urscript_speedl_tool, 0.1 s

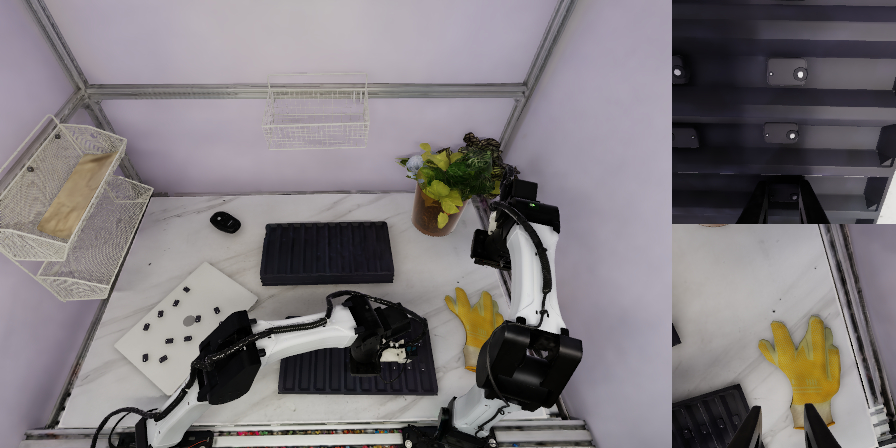R 347 692 459, 8 96 28, 96 0 -29, 27. L 73 878 289, 9 100 0, -1 0 -100, 17. Camera 905, 0 77 63, 100 0 0

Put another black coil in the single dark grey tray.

speedl(in_tool([0.000, 0.000, 0.000, 0.00, 0.00, 0.00]), a=5) # right
rq_move(182) # right
speedl(in_tool([0.000, -0.003, -0.006, 0.00, 0.00, 0.00]), a=5) # left
rq_move(250) # left
